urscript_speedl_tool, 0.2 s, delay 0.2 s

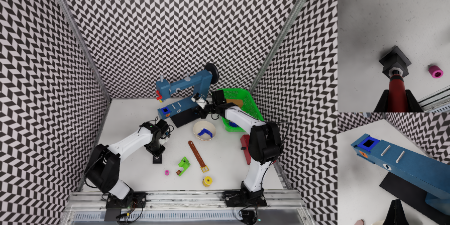R 148 708 586, -69 59 41, 52 0 86, 0. L -86 788 337, 0 100 0, 77 0 -64, 22. Camera 884, -1 78 63, 100 2 0

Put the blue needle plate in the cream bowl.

speedl(in_tool([0.000, 0.000, 0.000, 0.00, 0.00, 0.00]), a=5) # right
rq_move(255) # right
speedl(in_tool([0.000, 0.000, 0.000, 0.05, 0.00, -0.02]), a=5) # left
rq_move(47) # left
